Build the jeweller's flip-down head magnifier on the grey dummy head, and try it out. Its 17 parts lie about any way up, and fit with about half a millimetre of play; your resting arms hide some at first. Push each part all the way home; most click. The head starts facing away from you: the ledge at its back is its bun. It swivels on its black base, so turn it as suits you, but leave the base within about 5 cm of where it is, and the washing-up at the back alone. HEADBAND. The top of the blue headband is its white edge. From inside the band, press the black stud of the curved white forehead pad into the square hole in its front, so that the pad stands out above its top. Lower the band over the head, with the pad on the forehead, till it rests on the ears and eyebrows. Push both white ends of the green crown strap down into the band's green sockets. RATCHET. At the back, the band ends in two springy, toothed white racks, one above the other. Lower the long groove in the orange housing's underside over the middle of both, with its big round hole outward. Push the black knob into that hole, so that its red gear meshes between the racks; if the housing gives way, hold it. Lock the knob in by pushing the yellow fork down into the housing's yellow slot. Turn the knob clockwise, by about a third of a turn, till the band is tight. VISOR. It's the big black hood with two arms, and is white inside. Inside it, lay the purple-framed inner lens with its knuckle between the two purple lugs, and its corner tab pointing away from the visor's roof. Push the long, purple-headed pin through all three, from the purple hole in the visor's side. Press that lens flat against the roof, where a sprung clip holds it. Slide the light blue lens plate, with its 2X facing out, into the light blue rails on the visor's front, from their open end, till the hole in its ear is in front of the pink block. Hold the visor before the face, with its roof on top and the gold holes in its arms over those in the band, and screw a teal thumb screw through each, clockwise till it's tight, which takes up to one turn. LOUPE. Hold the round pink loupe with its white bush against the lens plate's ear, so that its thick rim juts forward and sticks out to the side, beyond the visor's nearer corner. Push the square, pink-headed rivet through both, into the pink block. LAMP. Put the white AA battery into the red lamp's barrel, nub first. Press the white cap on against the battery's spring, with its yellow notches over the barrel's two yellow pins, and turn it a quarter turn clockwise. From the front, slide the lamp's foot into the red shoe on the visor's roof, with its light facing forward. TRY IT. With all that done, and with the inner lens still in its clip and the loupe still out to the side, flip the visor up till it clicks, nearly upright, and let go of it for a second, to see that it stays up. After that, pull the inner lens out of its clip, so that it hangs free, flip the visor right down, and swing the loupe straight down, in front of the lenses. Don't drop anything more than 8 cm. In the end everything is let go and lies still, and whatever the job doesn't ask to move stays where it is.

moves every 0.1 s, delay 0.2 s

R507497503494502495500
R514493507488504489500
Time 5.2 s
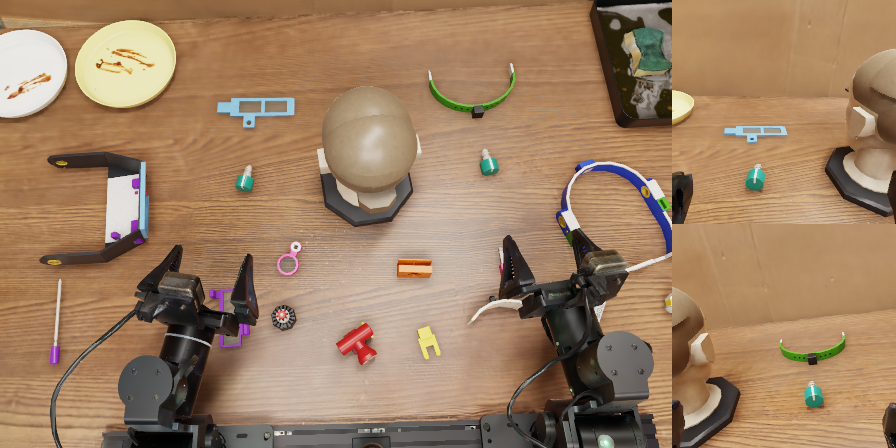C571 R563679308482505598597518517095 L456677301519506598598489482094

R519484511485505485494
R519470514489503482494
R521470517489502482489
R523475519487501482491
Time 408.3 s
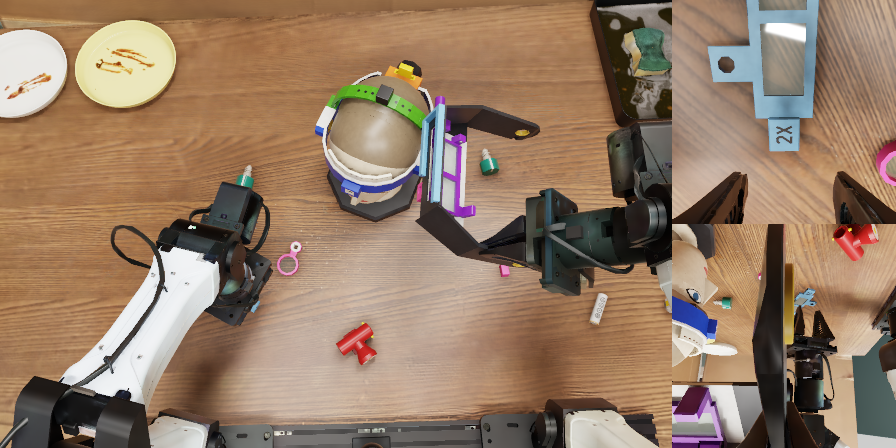C571 R537660295429569510489503401005 L461711294502600500547499588043

hold
hold
L501509499
L500516499
L500521497
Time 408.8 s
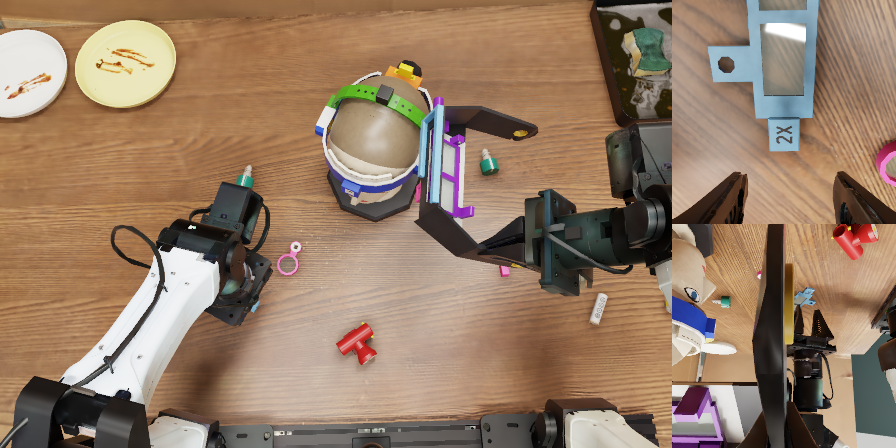C571 R537661295428569509489503401005 L461711294502600500547499588043

L498523490
L497521489497500501500
L497518490
L497516490
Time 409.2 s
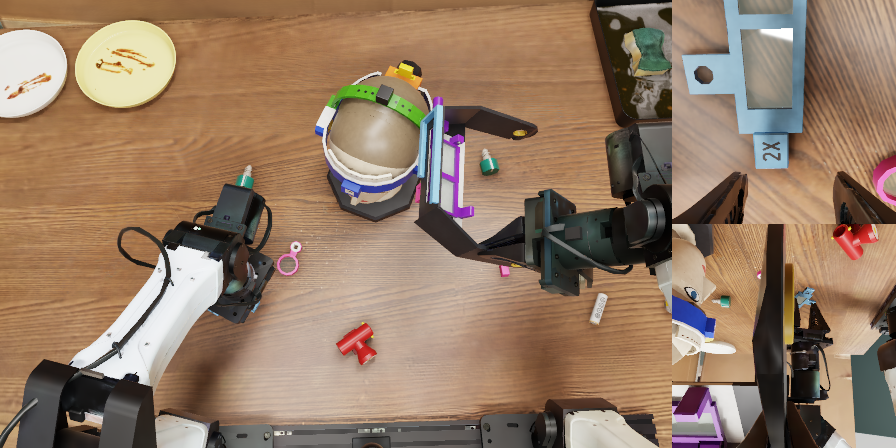C571 R537661295428569509490503401005 L461715296503600502547497588043

L497516490
L497516490
L497516490
L497513490
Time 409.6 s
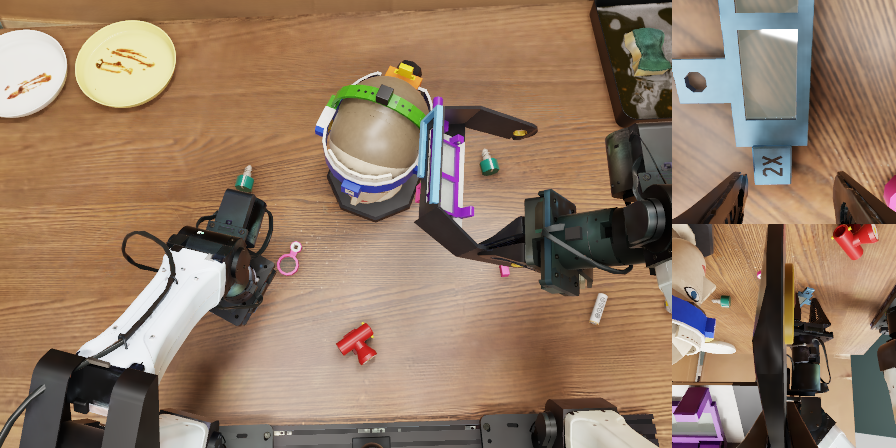C571 R537661295428569509490503401005 L461718296503600502547497588043

L497510490
L497508491
L497507491
L497507491
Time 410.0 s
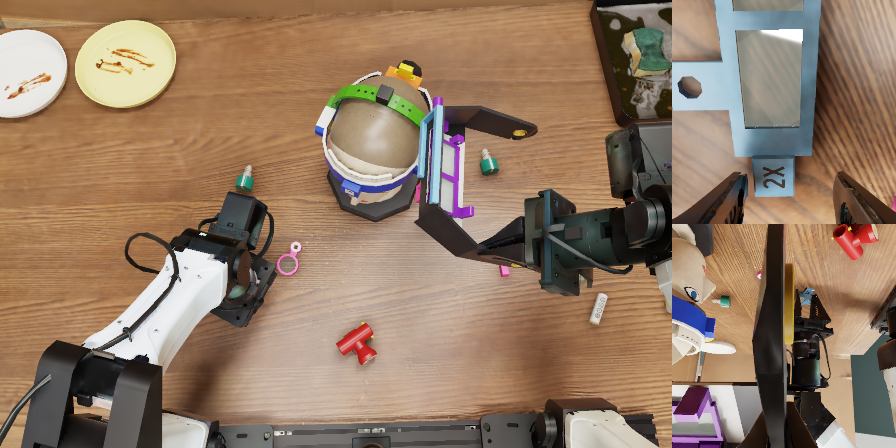C571 R537661295428569509490503401005 L461720296503600501547498588043

L498505493
L499503497
hold
hold
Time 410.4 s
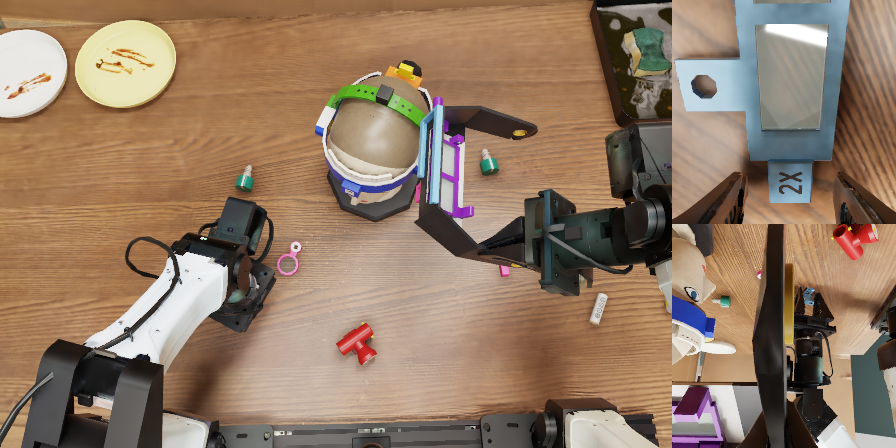C571 R537661295428569509490503401005 L460722294502600500547499589043

hold
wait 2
L500500500500500500460
L500500500500500500460
L500500500500500500481
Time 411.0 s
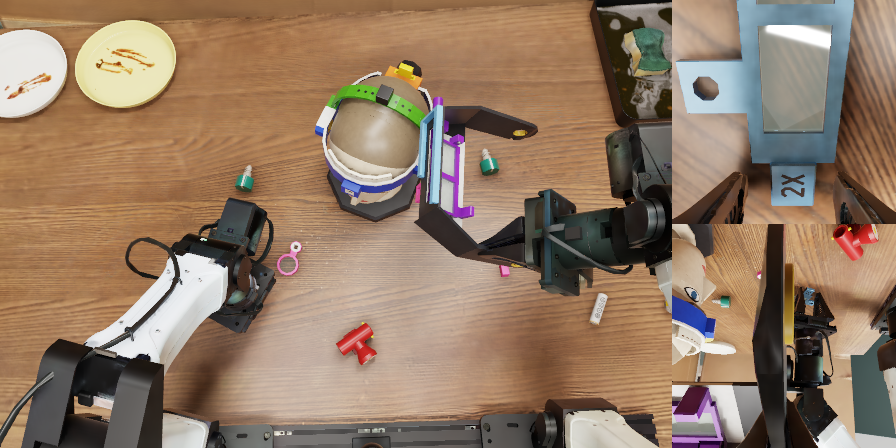C571 R537661295428569509490503401005 L460722293502600500547499589031

L500500500500500500481
L500500500500500500481
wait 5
L504485501501501498490
L508471501502502496490
L511466505504502495490
L525465517511505488490
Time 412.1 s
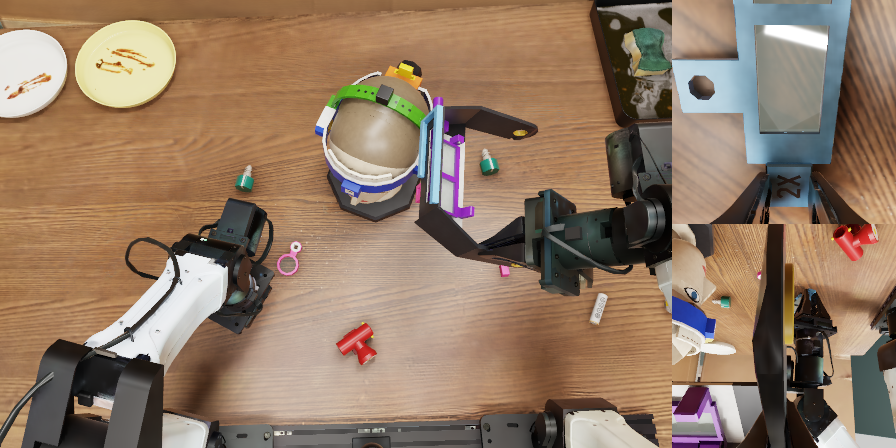C571 R537661295428569509490503401005 L460722292501600497547502588020

L535469517513509482490
L544470511513512479490
L548468509513514477490
L548467504512516476490
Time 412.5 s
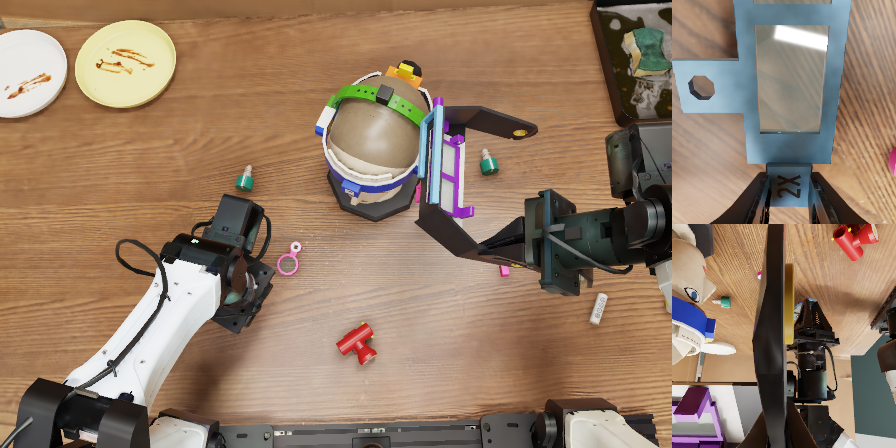C571 R537661295428569509490503401005 L464714293509600504550492586020

L547467501512516476490
L546465497512517476490
L545466492510518477490
L543466487509519478490
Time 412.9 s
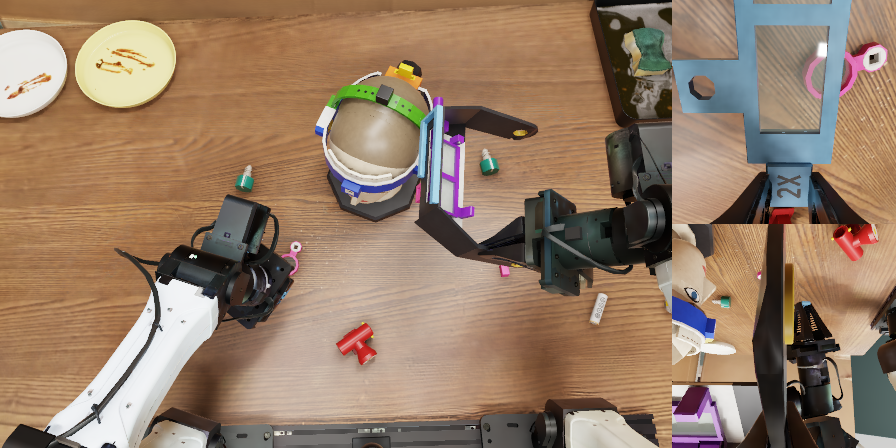C571 R537661295428569509490503401005 L475706296530594516557469576019

L542466485509519478490
L540464482510520478490
L538463480510520478490
L536461477510521478490
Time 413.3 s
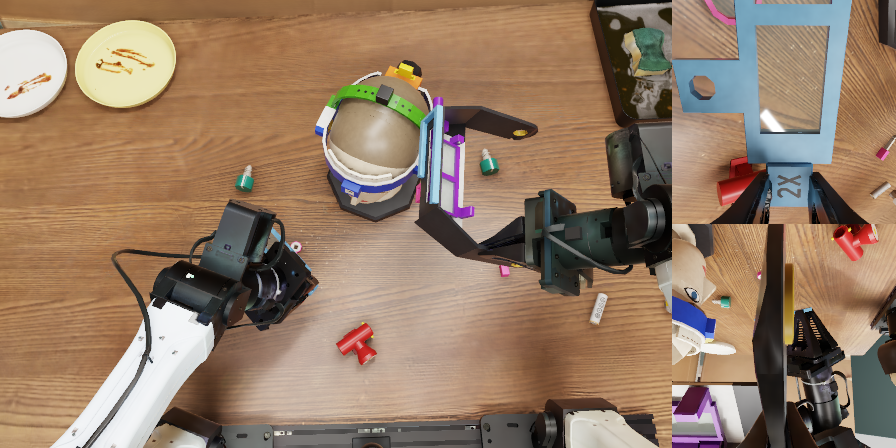C571 R537661295428569509490503401005 L486697295549585520560450562019

L534461475510521479490
L532460472510522479490
L530460470510522479490
L528460468510523480490
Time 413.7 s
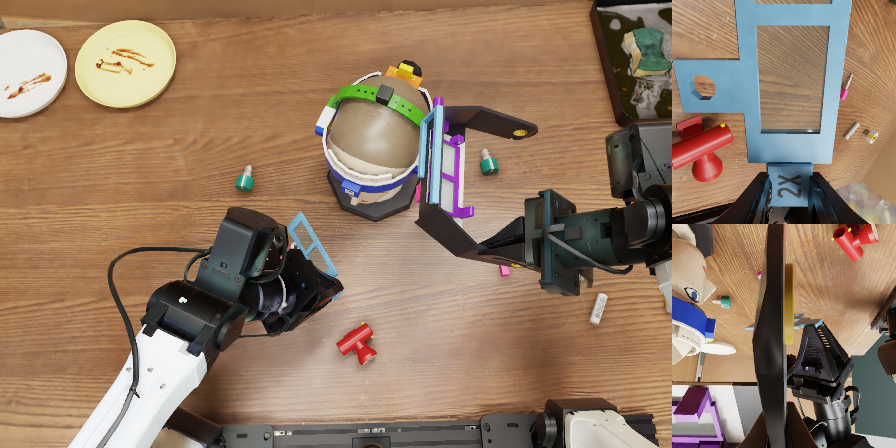C571 R537661295428569509490503401005 L495687291567572520559433545019

L525460466510523480490
L522460463511523480490
L520460461511523480490
L517460459511524481490
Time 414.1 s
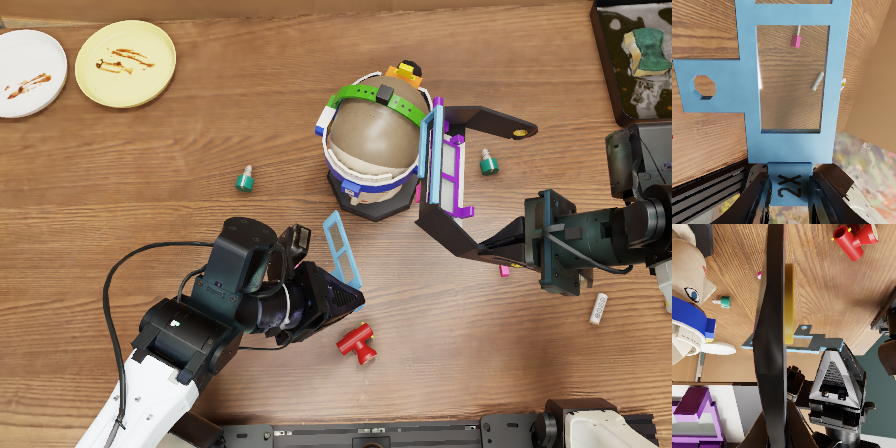C571 R537661295428569509490503401005 L502677285581557514552419526019

L514461458510524482490
L514459463510523483490
L513458469510522483490
L510466477507517487490
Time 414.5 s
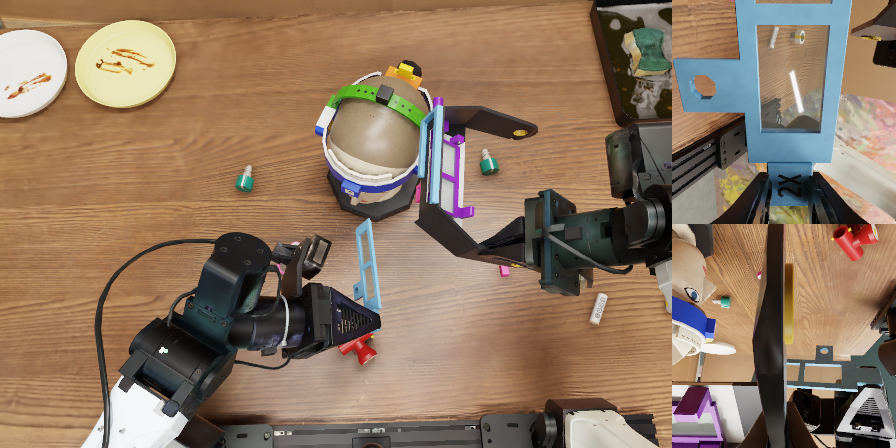C571 R537661295428569509490503401005 L507667276591542504542409506019

L510465488505512491490
L511464496504509493490
L511463500504508494490
L509467499504507494490
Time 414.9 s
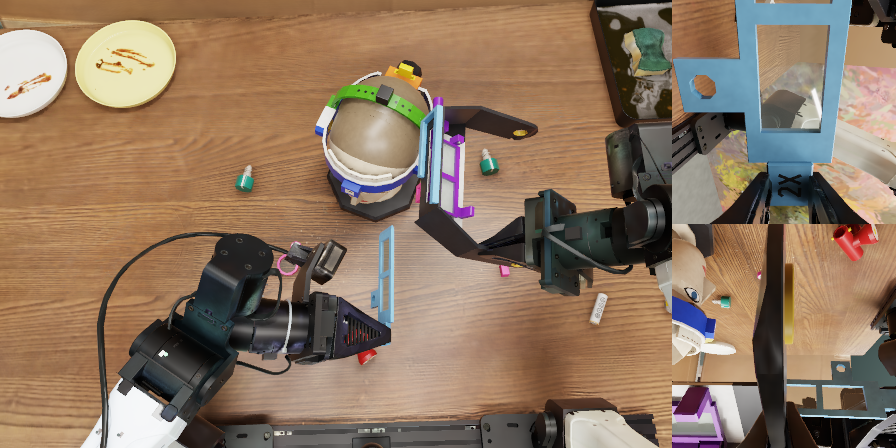C571 R537661295428569509490503401005 L509662273594535496535406498019

L508471497503506495490
L507473496503506495490
L507473496503506495490
L506474496503506495490
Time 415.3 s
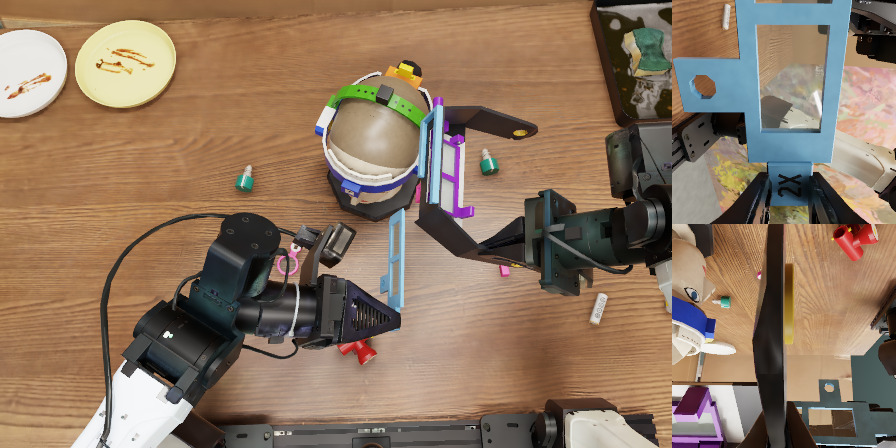C571 R537661295428569509490503401005 L511657276594534495534406497019

L506474495503506495490
L506475495503506495490
L505477493502506496490
L504479492502506496490
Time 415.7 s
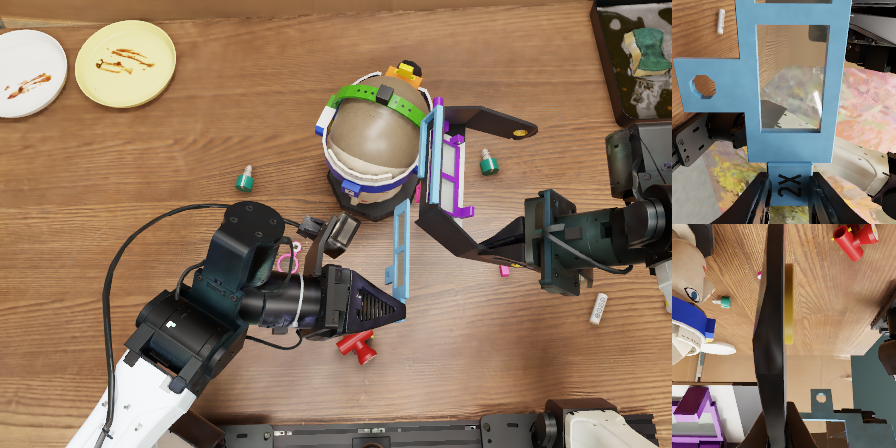C571 R537661295428569509490503401005 L512655278594534495534406497019

L503480491503506495490
L503480491503506495490
L503480490503505495490
L503480491503505495490
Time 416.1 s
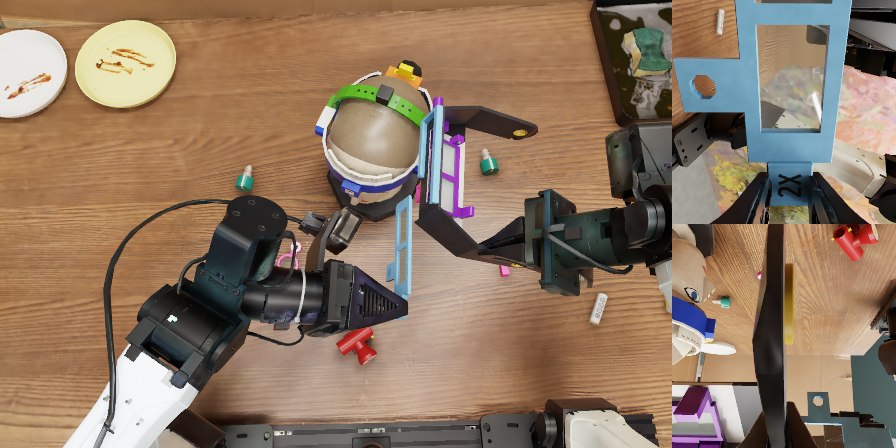C571 R537661295428569509490503401005 L513654278594534494534406497019

L502483491503505496490
L501488494502503497490
L500493495501502498490
L500497497
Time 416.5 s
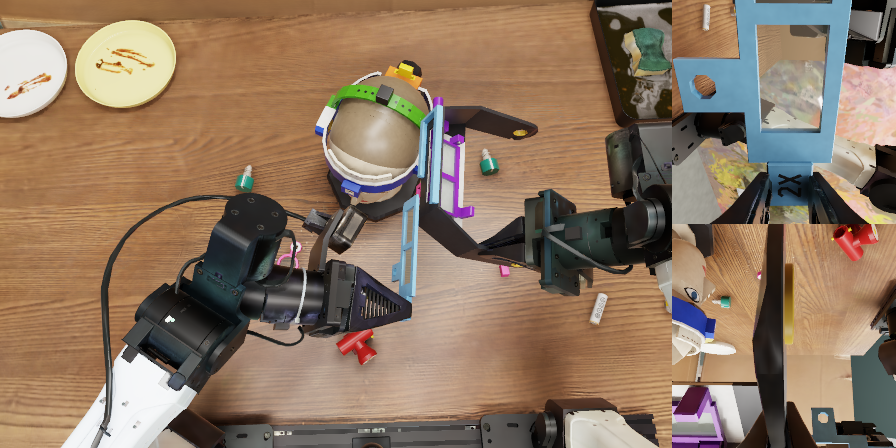C571 R537661295428569509490503401005 L514650277595531492531405494019

hold
hold
hold
hold
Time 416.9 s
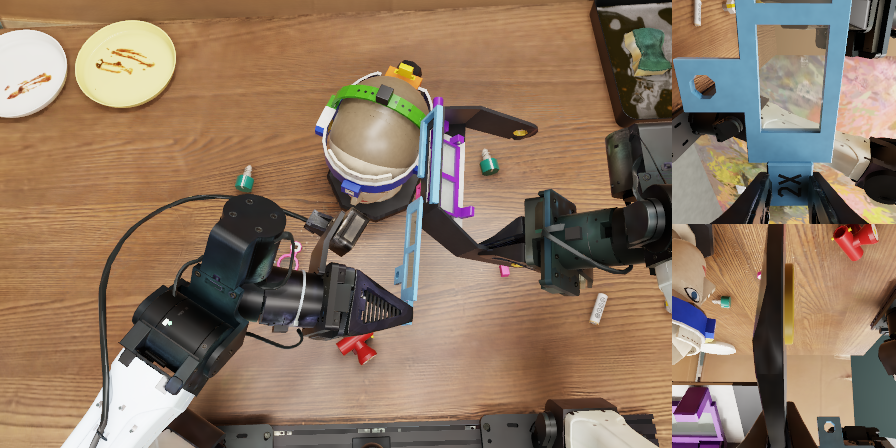C571 R537661295428569509490503401005 L514649276595530490529405493019

L501501502501502504490
L502502503501504508490
L504502505503503507490
L503503506505502504490
L501505505504500502490
L501505505
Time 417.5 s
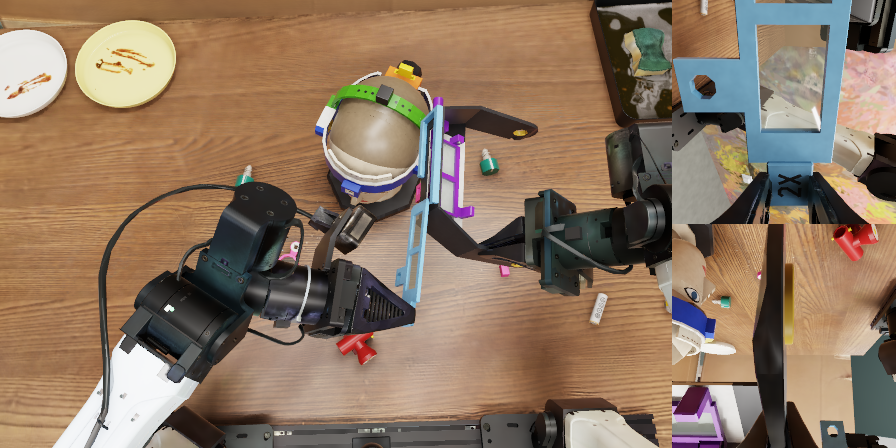C571 R537661295428569509490503401005 L514648275593535487534406494019

L501505505
L501505505
L501505505
L501504504
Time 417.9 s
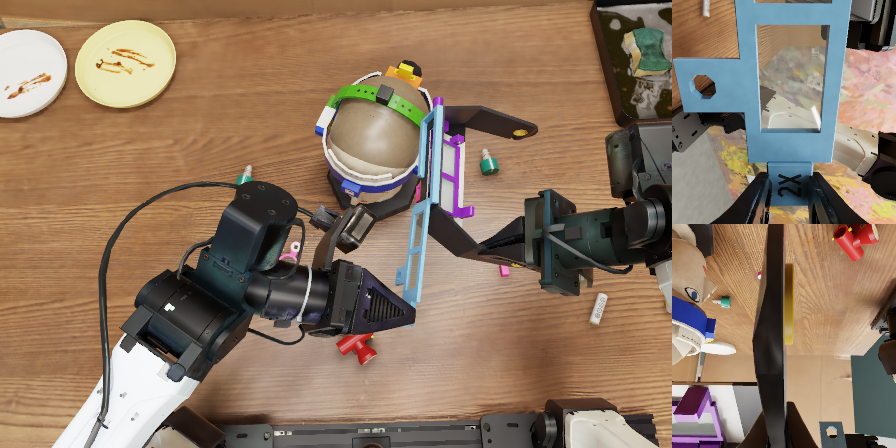C571 R537661295428569510490503401005 L514648276592536487535407491019

L500502502
hold
hold
hold
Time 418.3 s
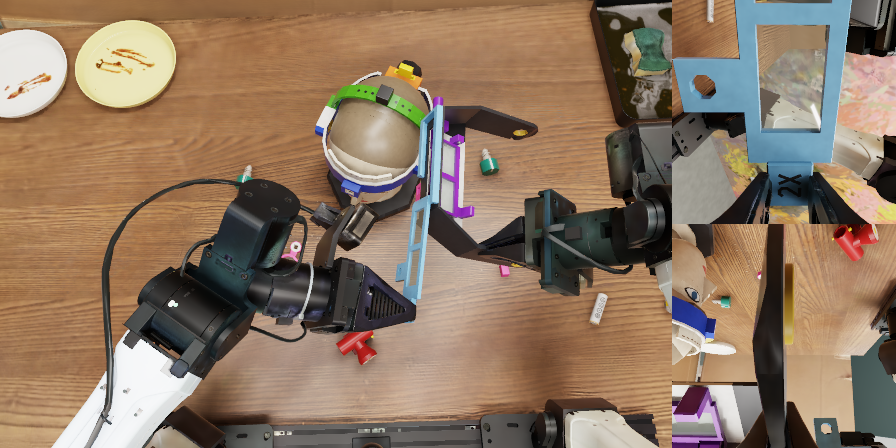C571 R537661295428569510490503401005 L514649276592537488536407490019

L501501500498500501506
L502502499497501501500
L502502499497502501500
L502500499497503501500
L501497498498503500500
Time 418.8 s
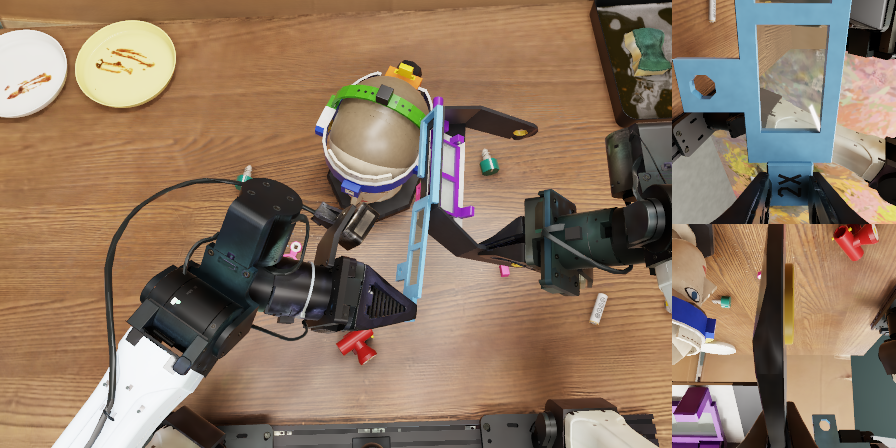C571 R537661295428569510490503401005 L515650277592537487537407491020

L501497498500503499500
R499498500 L501496497500503498500
R499498500 L501496497500503498500
R499498500 L501496497500502498500
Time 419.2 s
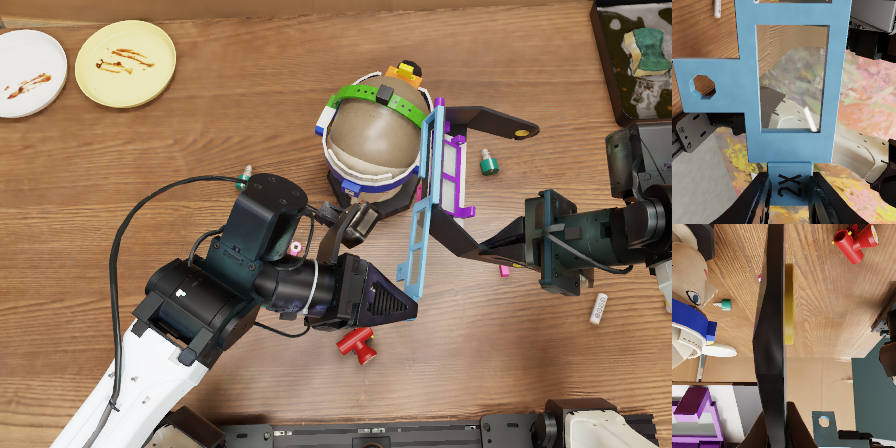C571 R537661295429570510490503401005 L515651277591539486538408493020

R499498500 L501496497
R499498500 L500496497
R499498500 L500497497
L500497497
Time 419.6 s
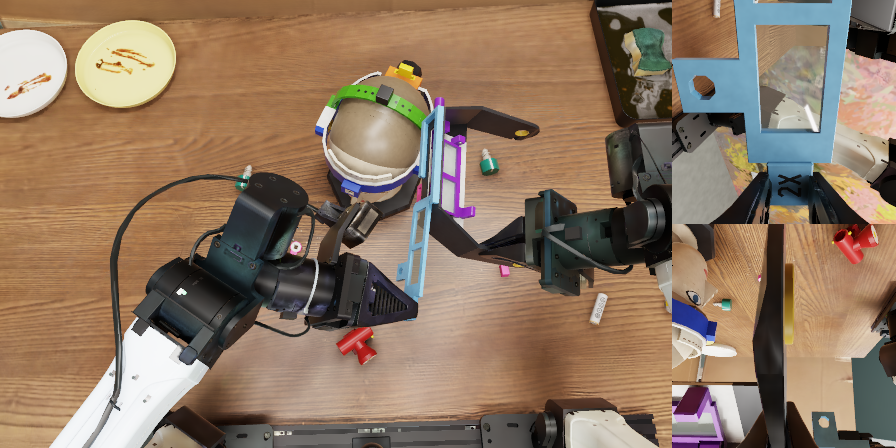C571 R537661295429570510490503401005 L515651277591539485538408492020

L500498498
hold
hold
hold
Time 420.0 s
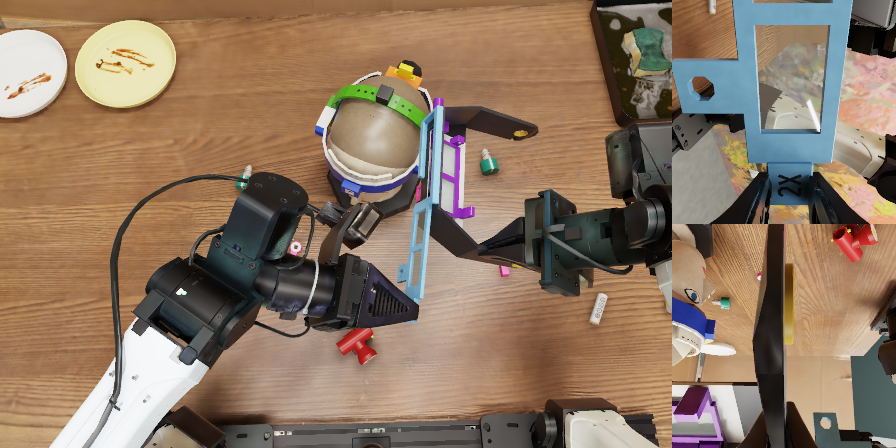C571 R537661295429569509490503401005 L515650277591538484537407492020

hold
hold
hold
hold
hold
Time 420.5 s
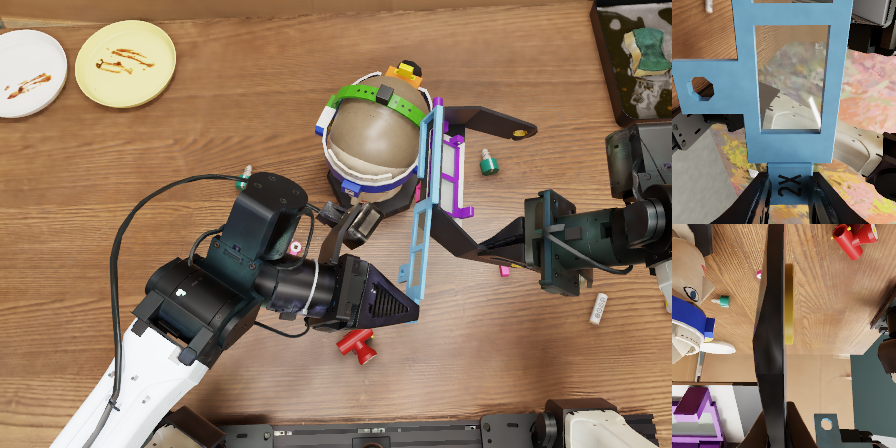C571 R537661295428569509490503401005 L515649276592537484536407492020

L500502501
L500502501
L500502501
L500502501
L499502501500501502500
L499502501500503502500
L500500501501503502500
L502498503502503500500
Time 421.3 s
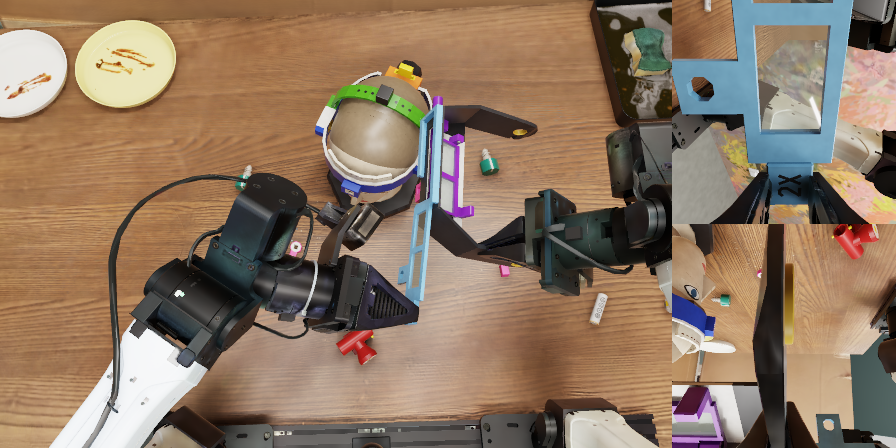C571 R537660295428569509490503401005 L515649276591537483536407492020

L502496503
L502495502
L502497501
L501498501
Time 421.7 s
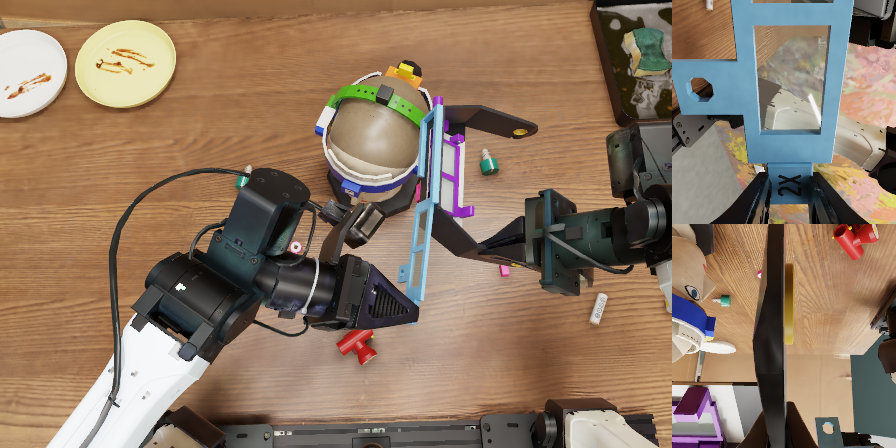C571 R537660295428569510490503401005 L515649276591538482537408489020

L501499501
hold
hold
hold
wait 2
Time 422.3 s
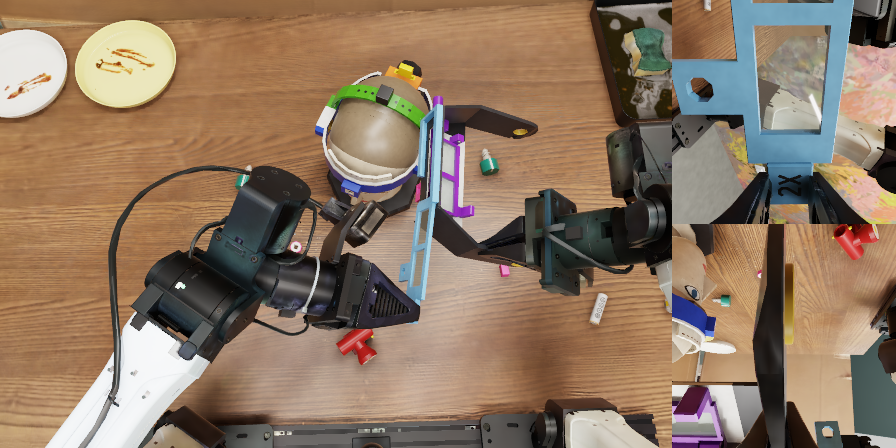C571 R537660295428569510490503401005 L515648276591538482537408489020

hold
hold
hold
hold
